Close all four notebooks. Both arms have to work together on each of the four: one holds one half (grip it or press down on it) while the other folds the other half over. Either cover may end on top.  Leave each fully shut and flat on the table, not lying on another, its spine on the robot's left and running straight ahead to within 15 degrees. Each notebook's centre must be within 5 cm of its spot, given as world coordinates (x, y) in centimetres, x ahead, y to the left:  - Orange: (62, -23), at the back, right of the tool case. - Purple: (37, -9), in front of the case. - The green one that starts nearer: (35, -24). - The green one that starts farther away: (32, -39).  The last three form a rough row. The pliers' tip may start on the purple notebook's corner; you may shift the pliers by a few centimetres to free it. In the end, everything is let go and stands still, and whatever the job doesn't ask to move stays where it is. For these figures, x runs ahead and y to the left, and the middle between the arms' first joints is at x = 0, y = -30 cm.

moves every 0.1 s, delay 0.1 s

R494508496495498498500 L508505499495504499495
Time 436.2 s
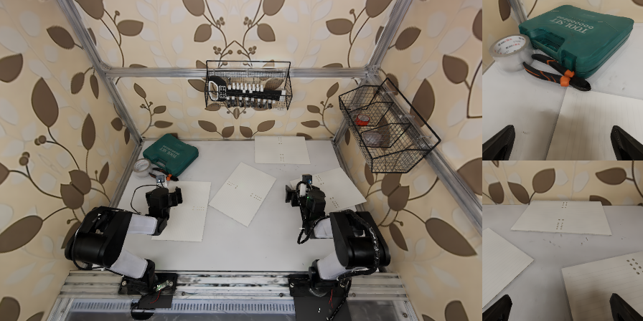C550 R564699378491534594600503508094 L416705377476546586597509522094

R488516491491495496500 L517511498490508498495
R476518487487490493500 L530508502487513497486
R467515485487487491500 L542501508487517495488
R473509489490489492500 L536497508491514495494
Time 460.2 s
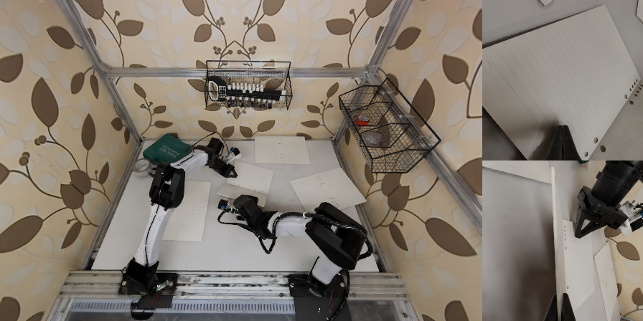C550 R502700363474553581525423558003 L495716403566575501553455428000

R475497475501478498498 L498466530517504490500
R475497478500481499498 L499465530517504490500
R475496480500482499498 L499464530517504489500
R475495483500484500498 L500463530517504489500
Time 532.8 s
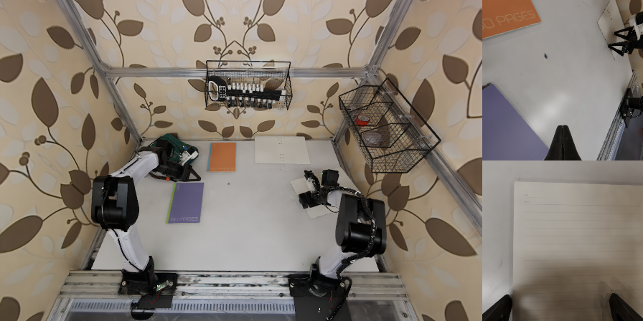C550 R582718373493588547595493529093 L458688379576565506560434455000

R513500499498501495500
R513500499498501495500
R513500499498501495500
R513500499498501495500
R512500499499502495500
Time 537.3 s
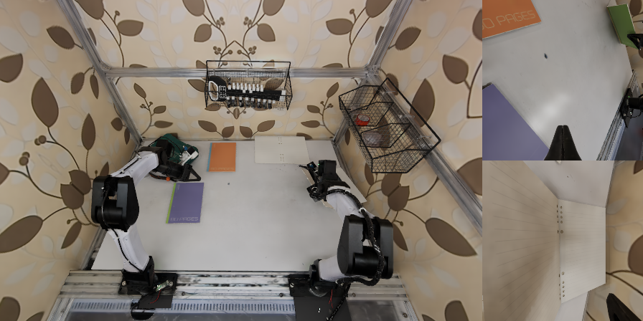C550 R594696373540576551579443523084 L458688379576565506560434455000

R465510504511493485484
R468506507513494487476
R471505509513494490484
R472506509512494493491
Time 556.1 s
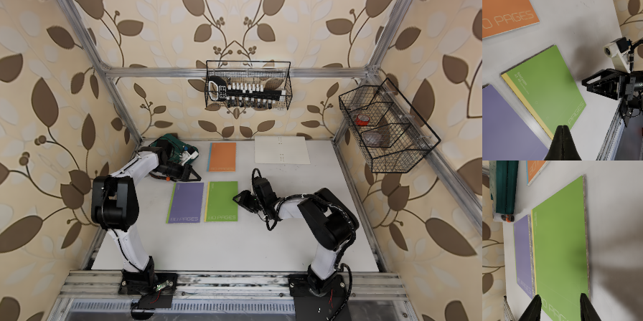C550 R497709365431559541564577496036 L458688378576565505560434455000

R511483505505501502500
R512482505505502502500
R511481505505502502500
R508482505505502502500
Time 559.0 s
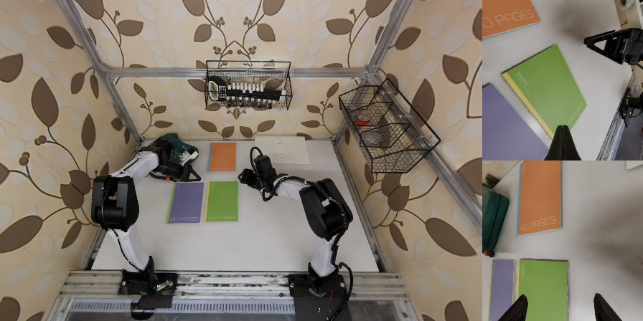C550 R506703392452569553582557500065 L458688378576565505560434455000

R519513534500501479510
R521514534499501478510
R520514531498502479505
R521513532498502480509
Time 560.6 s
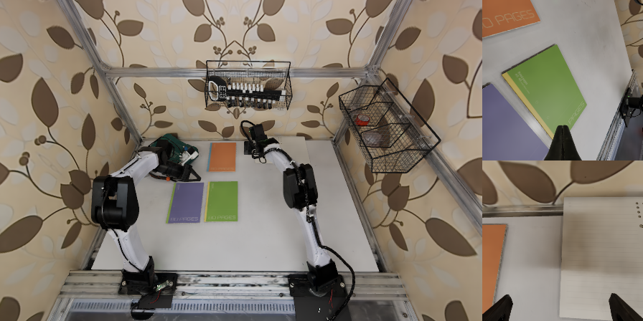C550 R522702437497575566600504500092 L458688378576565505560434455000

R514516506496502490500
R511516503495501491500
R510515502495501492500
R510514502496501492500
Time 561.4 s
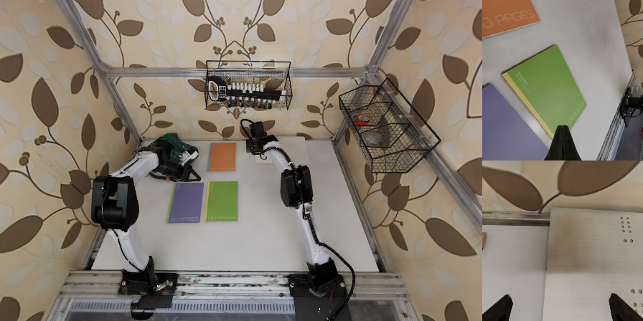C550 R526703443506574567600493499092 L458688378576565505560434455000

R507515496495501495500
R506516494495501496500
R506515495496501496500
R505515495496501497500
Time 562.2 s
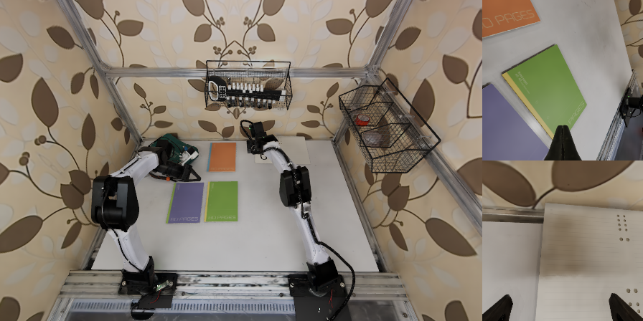C550 R528705442510576565599488499092 L458688378576565505560434455000

hold
R499497501
R498496501
R498497501
R498497501
R498497501
R499497501
R499497501
R499497501
R499497501
R500501501
R501504500
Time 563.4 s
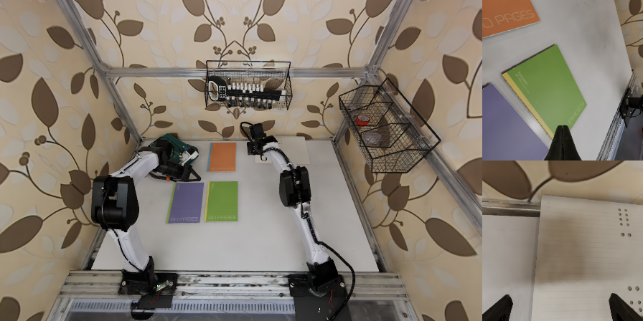C550 R529707442511577563599487499092 L458688378576565505560434455000

R502512499501501501500
R502515498501502501500
R501510501503503502500
R500502504505503502500
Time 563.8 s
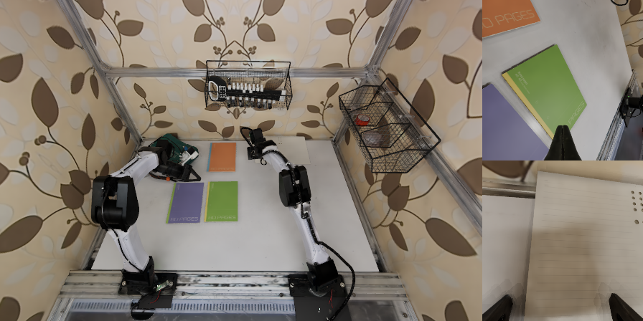C550 R529716440512579561599486499093 L458688378576565505560434455000

R500500505505502502500
R501504501503502501500
R501505499
R502506496
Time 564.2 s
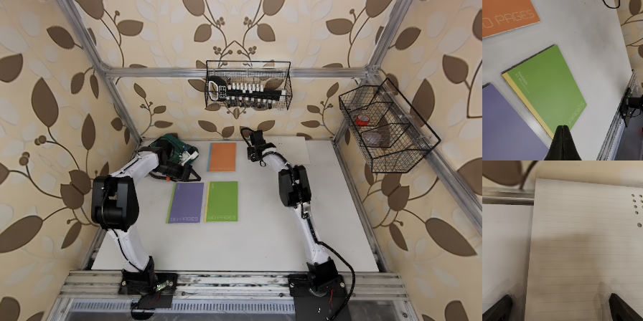C550 R529717442512575565599488496092 L458688378576565505560434455000

R502506495
R502506494
R502505493496500499500
R503505493496500499500
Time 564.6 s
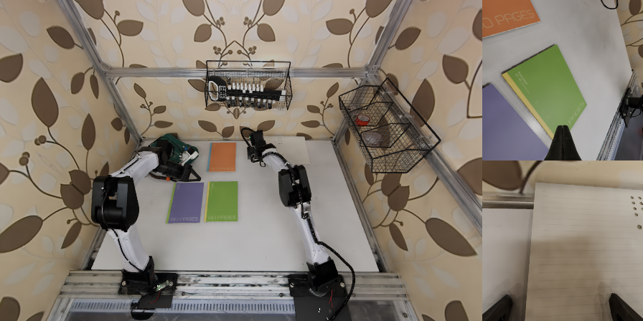C550 R529717443512574566599489495093 L458688378576565505560434455000

R503506493496500499500
R502505493496500499500
R502505493496500499500
R502505493496500499500
R504505494496500499500
R506504494497499499500
R510503494497499499500
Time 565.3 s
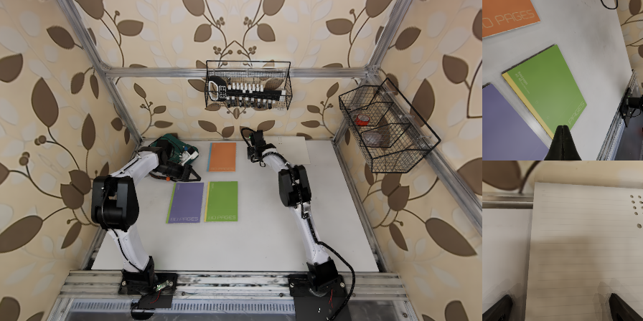C550 R529717443512574566599489494093 L458688378576565505560434455000

R513502494497499499500
R519502497497498499500
R525502498498497499500
R533502500498496499500
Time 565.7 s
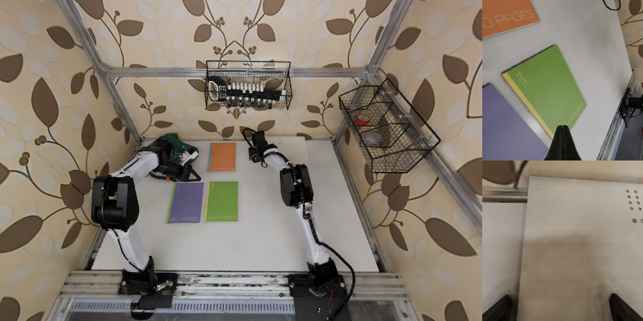C550 R532717441511576565599489495093 L458688378576565505560434455000

R539502501498496499500
R546502503497495498500
R549501504496494498500
R552502503496495498500
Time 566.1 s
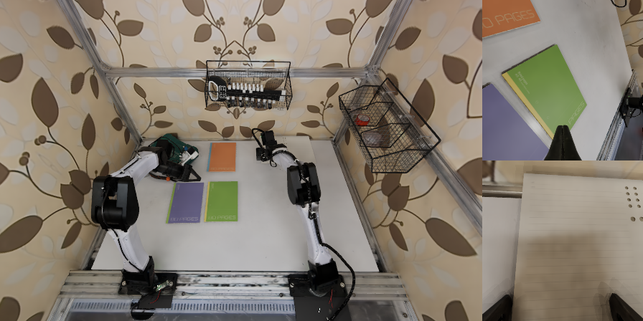C550 R542717440508577563600490498093 L458688378576565505560434455000

R551502501495495498500
R551502499494496498500
R549502498494496498500
R550502497494496497500
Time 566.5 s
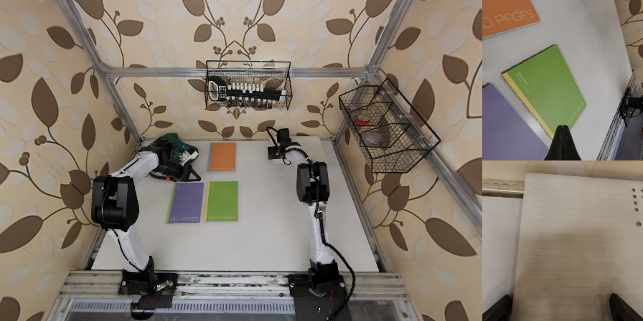C550 R557717441506580560600491501093 L458688378576565505560434455000

R551501498494496497500
R550502498494497497500
R545502500496497497500
R528502504499496499500
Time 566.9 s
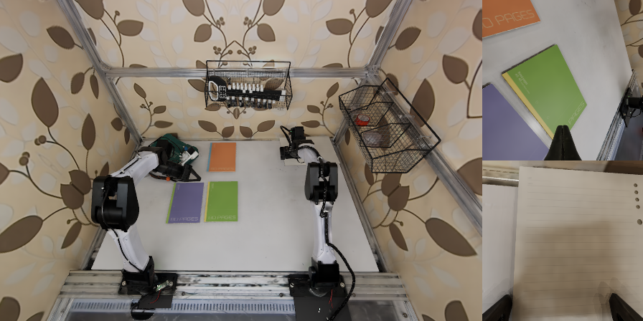C550 R573717439508584554599489502093 L458688378576565505560434455000

R518502507501495500500
R514502509502495500500
R512502510502496500500
R514502509503497500500
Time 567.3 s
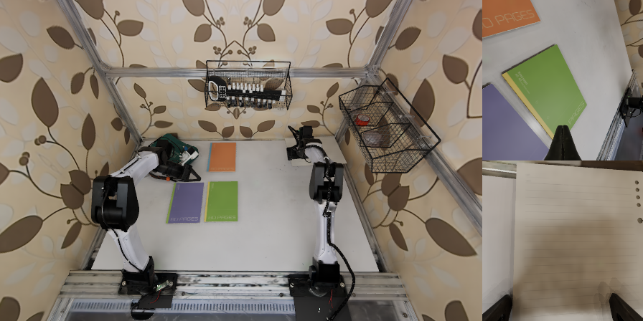C550 R579717438507585552599489505093 L458688378576565505560434455000

R516502509503498500500
R515502509503498500500
R514502510503498499500
R515501511504499499500
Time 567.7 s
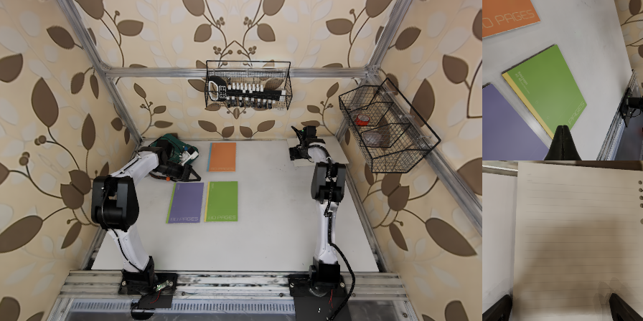C550 R582717438505586551599490507093 L458688378576565505560434455000

R516501511504499499500
R518501511504500498500
R519501511504501498500
R519500511504501498500
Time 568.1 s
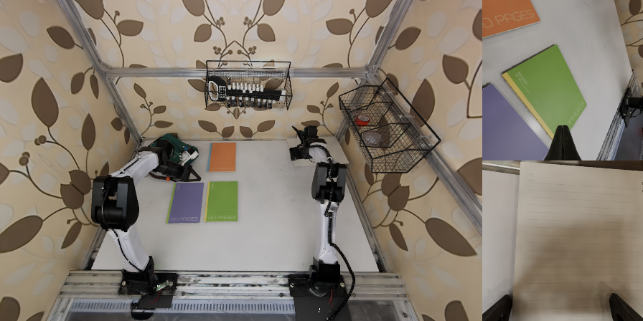C550 R582717438503586551599492509093 L458688378576565505560434455000

R519500511504502497500
R518500511504502497500
R518500512505502497500
R518500512505502497500
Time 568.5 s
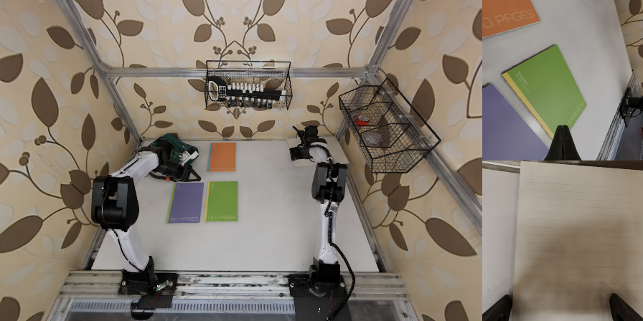C550 R582717438502586550599492510093 L458688378576565505560434455000

R518500512505502497500
R518500511505503497500
R517500510505503496500
R517499509504504496500
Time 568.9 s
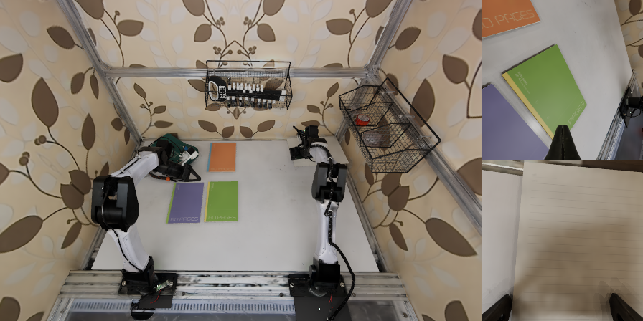C550 R582717438500586551599493511093 L458688378576565505560434455000

R517499509504504496500
R517499508504504496500
R518499506504505495500
R518499506503505495500
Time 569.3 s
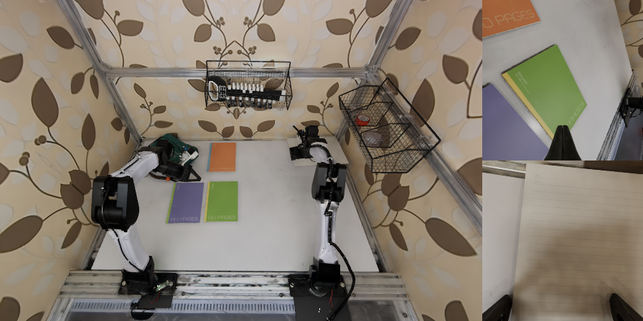C550 R582717439499586551599494512093 L458688378576565505560434455000

R518499506503505495500
R518499506503505495500
R518499506503505495500
R518499506503505495500
R518499506503505495500
R518499506503505495500
R516498503503505495500
R514497499503505495500
R512497499503505495500
R511497499503505495500
R511497499502505495500
R511496499501505495500
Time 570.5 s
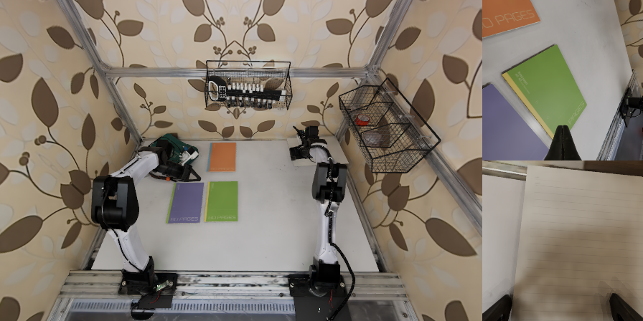C550 R582717439499585553599494512093 L458688378576565505560434455000

R511496499501505495500
R511496499501505495500
R511495499501505495500
R511495499501505495500
R511494499501505495500
R511494499501505495500
R511493499501505495500
R511492499501505495500
R511487499501505494500
R511483499501506493500
R512476499501506491500
R513470498502506489500
R514463499502506487500
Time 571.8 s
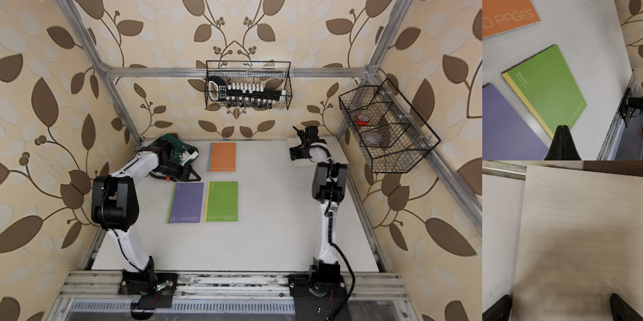C550 R582717439500585552599492512093 L458688378576565505560434455000

R515457500503506486500
R516451500504506483500
R516445503506505482500
R517439505508505480500
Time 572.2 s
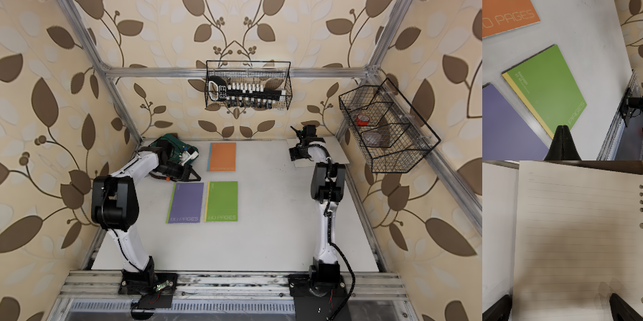C550 R583716437508587549598485511094 L458688378576565505560434455000

R518434506509505480500
R519430508510505478500
R518432509512505482500
R520430510513505480500
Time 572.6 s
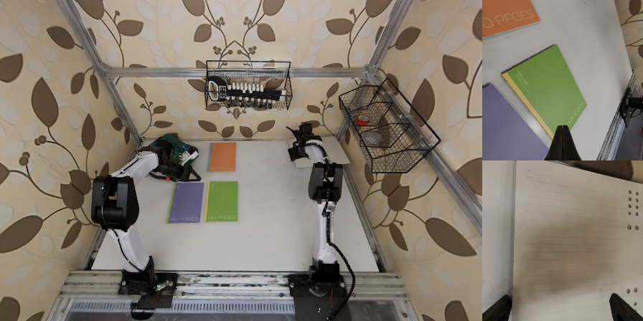C550 R583714436518587546595473513094 L458688378576565505560434455000

R522430509513505478500
R523432509513506481500
R525429509514506478500
R525432509514506482486
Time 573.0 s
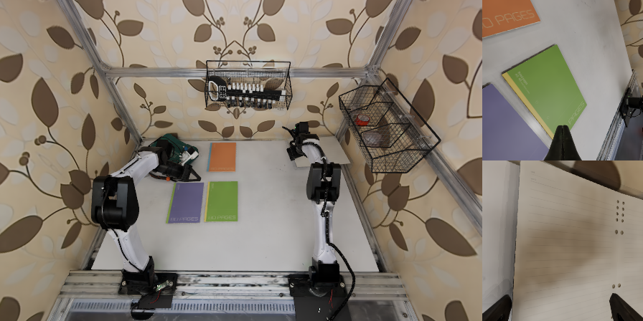C550 R583711437526585547592463516094 L458688378576565505560434455000

R520439509515506477486
R517446508516507473491
R516454508517508468483
R512460508516508467484
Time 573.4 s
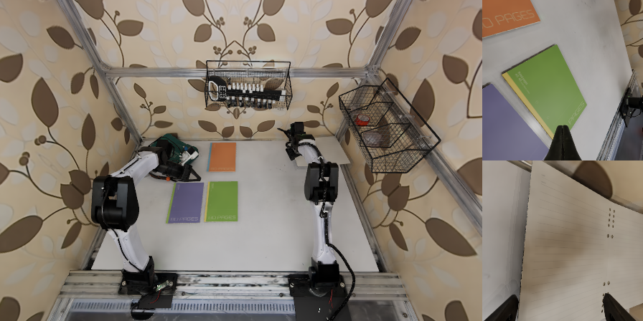C550 R580709436535580549585451519077 L458688378576565505560434455000

R516456509516508474491
R517454510516508476483
R515457509515508478483
R507464505513506480491
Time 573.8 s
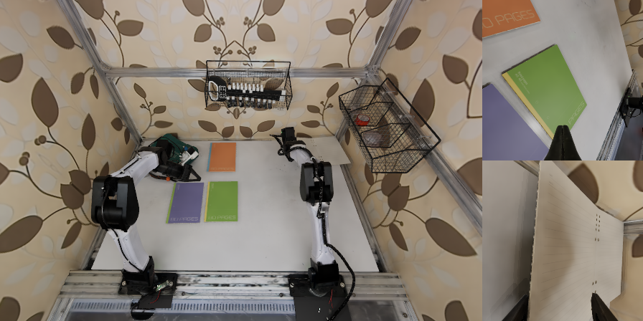C550 R582708438554565553571431512054 L458688378576565505560434455000

R490477501507500489500
R477486500503497492485
R471488502502495494485
R467492503502494494491
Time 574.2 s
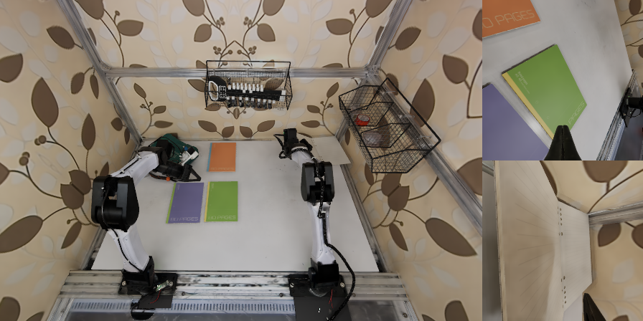C550 R590704438569550552558419501039 L458688378576565505560434455000

R463499502501493494500
R462503502500492494500
R464504502499492496500
R468501502499492499500
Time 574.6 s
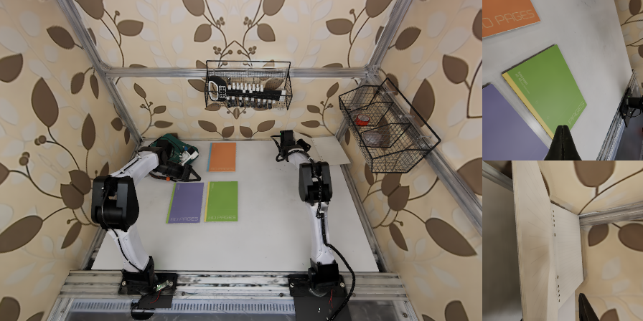C550 R588703438574543552550414499034 L458688378576565505560434455000

R470498503500492502500
R471497503500492503500
R471498502499492503500
R471499502499492503500
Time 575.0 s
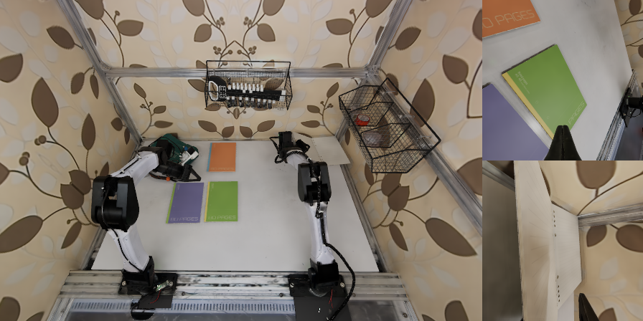C550 R588703438575541552548412500034 L458688378576565505560434455000

R473498502499493503500
R479495503500494503500
R489493502501496503500
R499493501
